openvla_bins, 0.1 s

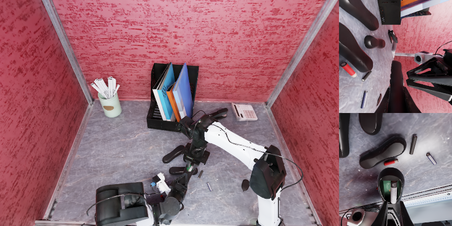R 98 229 819, -13 79 60, 88 37 -29, 17. L 66 278 815, 46 -58 67, 7 -73 -68, 20. Camera 910, 1 -65 -76

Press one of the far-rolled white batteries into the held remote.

128 128 127 133 131 126 44 128 128 128 128 128 128 0
